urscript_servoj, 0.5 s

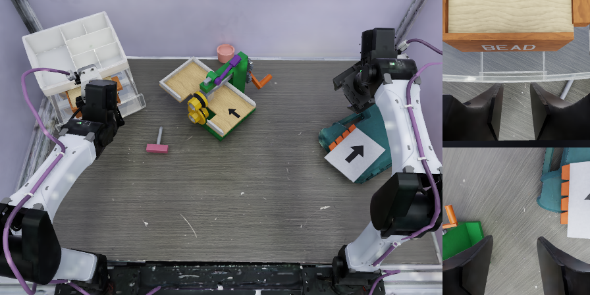R joints -2 97 98 -58 10 54, 414 -321 237, 53 -19 -82, -75 -56 -35, 50. L joints -11 81 60 -20 -28 -23, 388 300 181, 74 33 -59, 42 -91 1, 31. Camera -153 4 980, 49 -1 -87, -1 -100 0
servoj([-0.0377, 1.6874, 1.7080, -1.0098, 0.1823, 0.9358]) # right
rq_move(112) # right
servoj([-0.1843, 1.4110, 1.0443, -0.3473, -0.4912, -0.3942]) # left
rq_move(167) # left

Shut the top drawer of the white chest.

servoj([-0.0800, 1.5959, 1.1166, -0.0384, -0.4723, -0.2503]) # left
rq_move(170) # left
